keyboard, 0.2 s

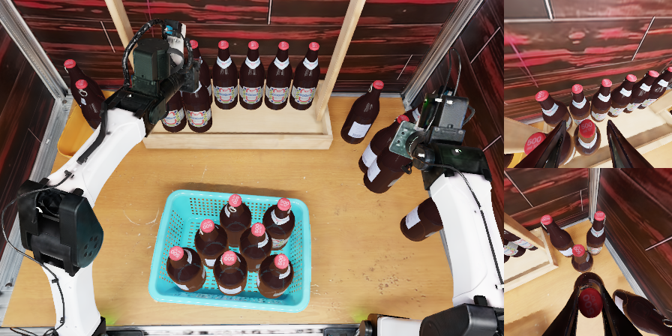R 375 599 410, 30 70 65, 91 1 -42, 29. L -137 580 608, 23 36 90, 97 -2 -24, 56. Camera 867, 3 88 48, 100 -3 0

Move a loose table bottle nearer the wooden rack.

R> a15 f1 s4 k1 e3 l1 x29 L> a4 r17 s11
